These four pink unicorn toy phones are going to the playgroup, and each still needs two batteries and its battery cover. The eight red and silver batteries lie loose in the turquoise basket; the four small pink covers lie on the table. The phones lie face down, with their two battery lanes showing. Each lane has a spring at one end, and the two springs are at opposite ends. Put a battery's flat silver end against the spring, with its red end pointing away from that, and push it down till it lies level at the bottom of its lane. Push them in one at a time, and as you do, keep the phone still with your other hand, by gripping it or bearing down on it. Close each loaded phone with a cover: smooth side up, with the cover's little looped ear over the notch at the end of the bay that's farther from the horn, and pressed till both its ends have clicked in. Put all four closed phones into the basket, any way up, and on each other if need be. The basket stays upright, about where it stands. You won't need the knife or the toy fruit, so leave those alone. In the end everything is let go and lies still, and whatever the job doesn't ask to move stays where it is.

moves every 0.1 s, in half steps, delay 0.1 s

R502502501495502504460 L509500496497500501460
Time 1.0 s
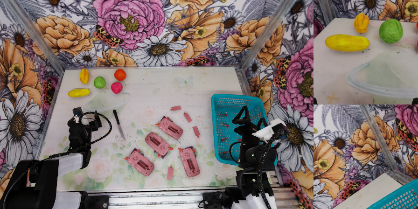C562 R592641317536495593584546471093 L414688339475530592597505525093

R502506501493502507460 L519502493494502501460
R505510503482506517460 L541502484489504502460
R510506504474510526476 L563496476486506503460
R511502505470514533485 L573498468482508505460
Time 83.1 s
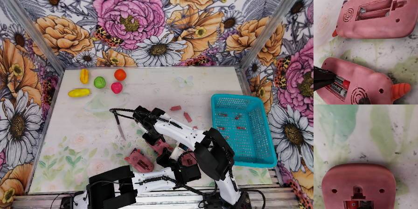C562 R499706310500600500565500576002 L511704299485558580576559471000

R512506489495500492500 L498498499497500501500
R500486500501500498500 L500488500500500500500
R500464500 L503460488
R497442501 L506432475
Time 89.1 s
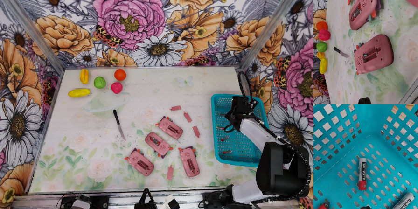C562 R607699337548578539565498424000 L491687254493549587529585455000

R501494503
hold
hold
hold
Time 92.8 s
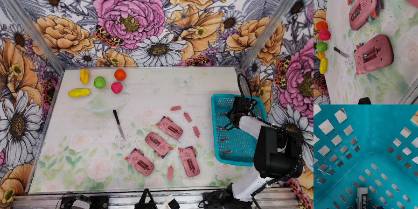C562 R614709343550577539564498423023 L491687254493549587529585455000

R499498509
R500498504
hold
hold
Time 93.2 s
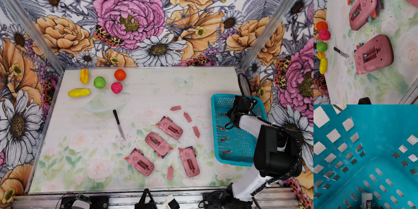C562 R614708344549577541565499424023 L491687254493549587529585455000

R501502498498500499476
R501500498498500499476
R501500498498500499491
R499500497500500500491
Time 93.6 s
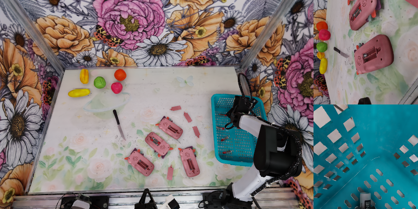C562 R614708344549577541565499424009 L491687254493549587529585455000

R499500497500500500491
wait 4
R499486497
R499472497
R499426497
R499382497
R497342501
R493332496
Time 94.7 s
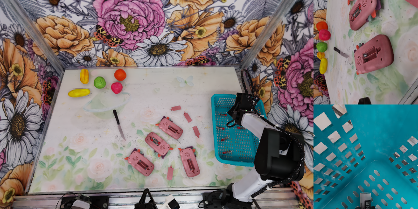C562 R614696346549576542565500424009 L491687254493549587529585455000

R471364472494492501491
R450400452487484501491
R427442439485476502491
R413462442487470501491
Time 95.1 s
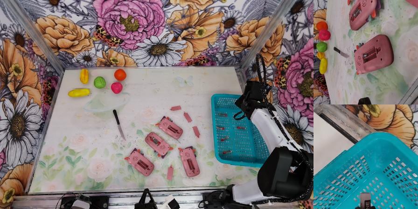C562 R612678345548575545568500426009 L491687254493549587529585455000

R411478446492468502491
R410500440491468504491
R413512440489468502491
R412514444492468502491
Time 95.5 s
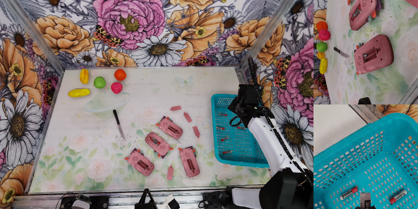C562 R598673338540576550579499438009 L491687254493549587529585455000

R413512447494468501491
R416510446494470501491
R417510447494470501491
R417510447494470501491
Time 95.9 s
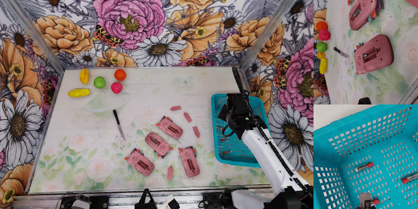C562 R582674331530577556589498454009 L491687254493549587529585455000

R418514446494470501491
R418514446494470501491
R421514445494470501491
R423514446494472501491
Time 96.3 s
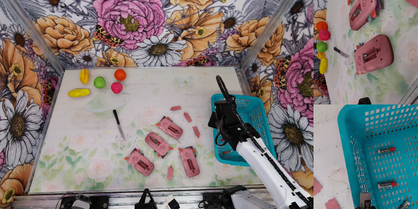C562 R568675325520578559596498471009 L491687254493549587529585455000

R424514444494472501491
R426516445494474501491
R428516445494474501491
R430516446496476500491
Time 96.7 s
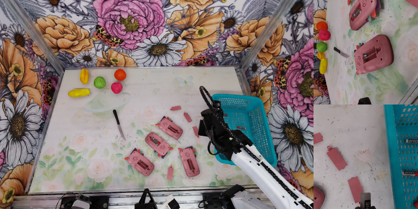C562 R554676318509579561599498489009 L491687254493549587529585455000

R432516447496476500491
R432514447497476498491
R437514450497478498491
R437514450498478496491
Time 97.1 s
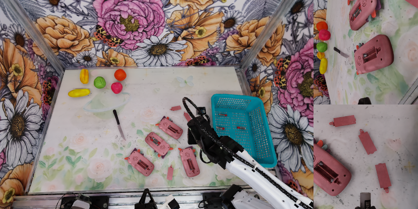C562 R542677312498579561600499504009 L491687254493549587529585455000

R440516452498478496491
R439518454498478496491
R437520457499478494491
R433516460499478494491
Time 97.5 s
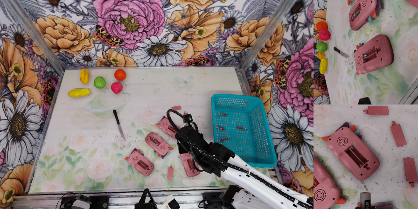C562 R528678304487580558597499523009 L491687254493549587529585455000

R430512465499478497491
R428502468502480501491
R418492472504478505491
R414488471506476506491
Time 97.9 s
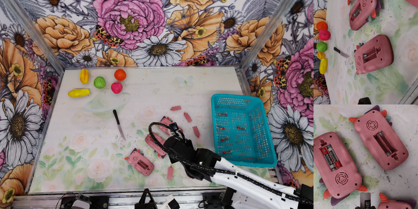C562 R517682296482582554593496538009 L491687254493549587529585455000

R412490470506476506491
R413492468504474505491
R412494467502472504491
R412496467502470504491
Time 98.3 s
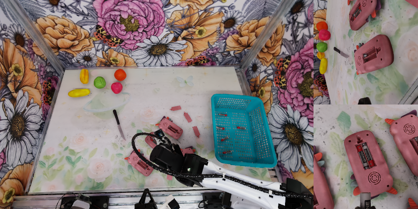C562 R506683291475582552587496549009 L491687254493549587529585455000

R411504465501468506491
R410512462500464504491
R436508473500474504491
R445516479500474507491
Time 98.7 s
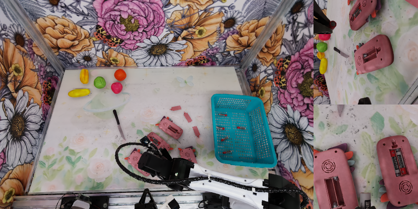C562 R494686286468582547579496562009 L491687254493549587529585455000

R454520483500474507491
R454530483500472507491
R470532481499478502491
R483536482497480501491
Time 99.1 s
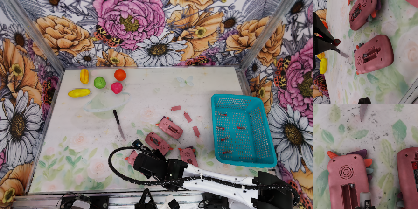C562 R488688285461581543571497570009 L491687254493549587529585455000

R490532486499482502491
R495534490499484502491
R496536491498488499491
R496530491497488501491
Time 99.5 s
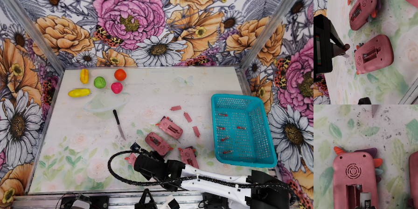C562 R486692283457581540566498575009 L491687254493549587529585455000

R497526493497490501491
R502526494497492501491
R500528496498492499491
R503526495498492499491
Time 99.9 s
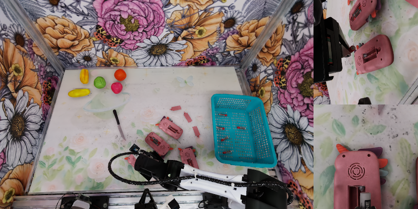C562 R485695283455581538563498578009 L491687254493549587529585455000

R503522495
R503514495
R502512497
R503512495
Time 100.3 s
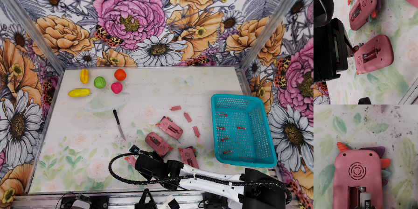C562 R485696283455581537561498579009 L491687254493549587529585455000

R505512496
R505512496
R504508498
R501504498
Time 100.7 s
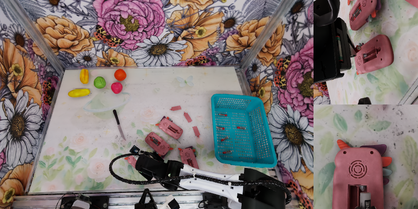C562 R485698282455582536560498580009 L491687254493549587529585455000

hold
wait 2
R498506499
R496512495
R495518497
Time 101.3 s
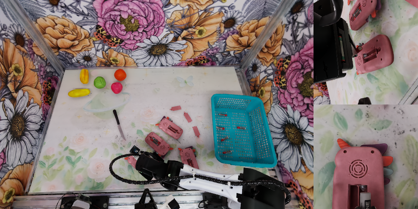C562 R485698282454582536560498580009 L491687254493549587529585455000

R495518497
R494516498
R494514498
R494508498
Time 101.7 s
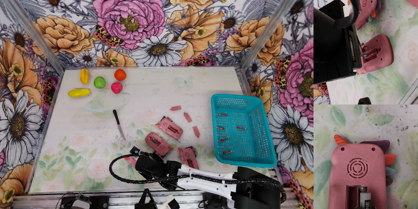C562 R485702282455582535560498580009 L491687254493549587529585455000

R495508497
R495508497
R497506498
R497504498
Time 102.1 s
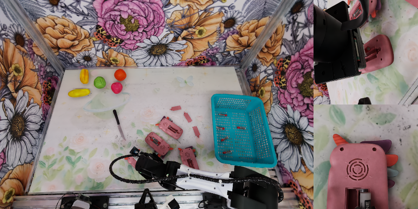C562 R485703282455582536560498580009 L491687254493549587529585455000

R497498498
R497498498
R498498496
R498498496
hold
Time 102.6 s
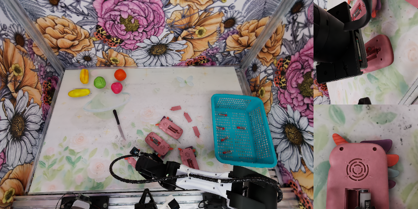C562 R485704282455582536560498580009 L491687254493549587529585455000

hold
hold
hold
hold
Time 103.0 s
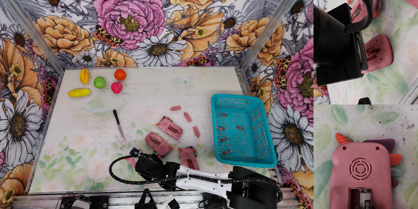C562 R485704282455582535560499580009 L491687254493549587529585455000

R501500503502500501514
R501498503502500501511
R499500502500500500509
R502500501
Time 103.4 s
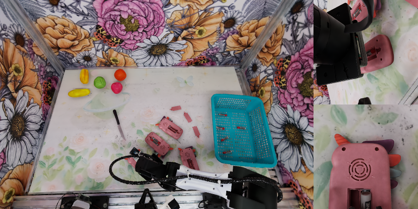C562 R485703282454581536560499580020 L491687254493549587529585455000

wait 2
R500498500496500495500
R499496502491500487500
R499492502483500478500 L499506509500498500500
R494486501474500469500 L500512519500494500500
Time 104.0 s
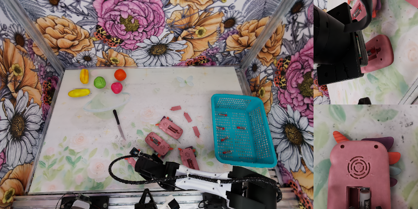C562 R485703282457583535560498580020 L491687254493549587529585455000

R501488498469500463500 L500526538500488500500
R513496491464500456500 L499540557500482500500
R524510485462500452500 L498550565501478503500
R529516481460498451500 L499558568502480504500
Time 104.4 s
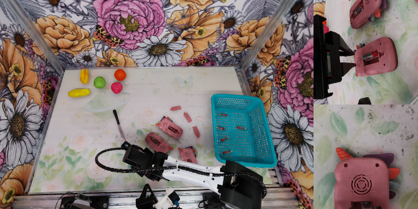C562 R480699285469591527561498579020 L491689260486550585534583456000

R535518479459500450500 L501560565502482504500
R535514479461500454500 L503556559502484501500
R534508477467498462500 L503544544502490501500
R535506475468498461500 L503542533502494501500
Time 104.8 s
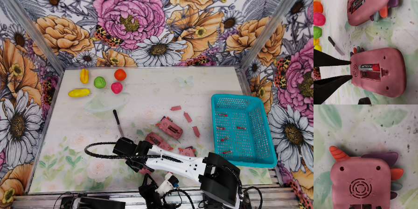C562 R479701285488599512562498579020 L490697271474550582538584461000

R534504477468498461500 L501540524
R526502481470498465500 L499536521
R532502480473498468500 L496534517
R537500479475498472500 L497530512
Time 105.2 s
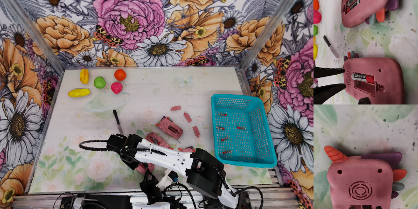C562 R479702286501600503561497579020 L490701274474551582540583461000

R533498478480498480500 L496530510
R530498479484498485500 L496532507502500504500
R526498481487498487500 L494530506
R520498484488498490500 L493530503499498502500
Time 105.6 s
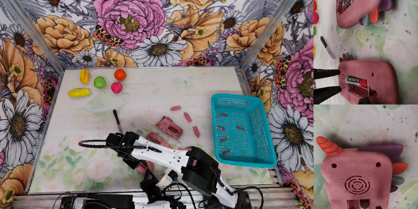C562 R481702285506600499561497579020 L490703274474551582539583461000

R517498485489498491500 L493530500497496501500
R515498488491500492500 L491528499
R513498491493500493500 L493528500
R508498495 L493528500
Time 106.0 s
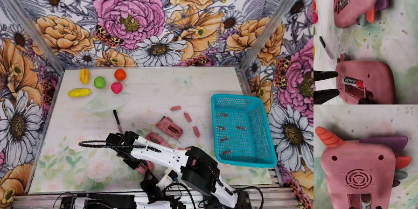C562 R482702283509599495561498580020 L490704274474551582539583461000

R504500498 L491528499
L491528499
L493528500
L491528499496496500500
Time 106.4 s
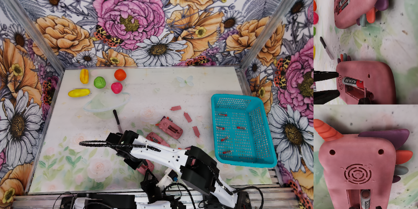C562 R483702283510599494561498580020 L491704274474550583539584461000

L492528497494494498500
L492528497494494498500
L492528497493494500500
R498508499502500501486 L492528497493494500500
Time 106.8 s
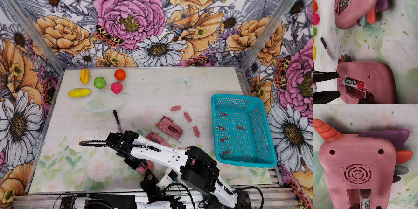C562 R483702283510599494561498580020 L491704274474550583539584462000

R498514499502498501486 L492526497494494498500
R499518497500498500495 L492526497494494498500
R504522498 L492526497494494498500
R508526491 L492526497494494498500
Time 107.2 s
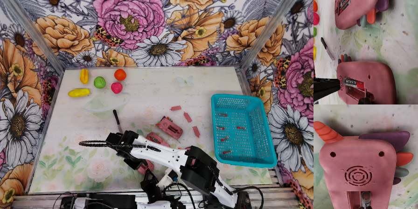C562 R483702283510599494560499580003 L491704274474550583539584462000

R511528486 L492526497494494498500
R515526484 L492526497493494500500
R518528483499498497500 L492526497494494498500
R524542482498498492500 L492526497494494498500
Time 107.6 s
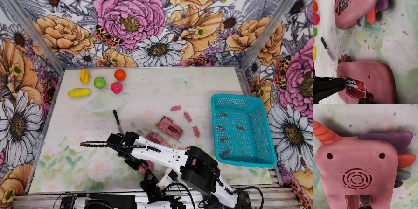C562 R483703283509599495560499580003 L491704274474550583539584462000

R526554481496498488500 L492526497494494498500
R529554481495498485500 L492526497493494500500
R532564480493498481500 L492526497493494500500
R535570479492498479500 L492526497494494498500
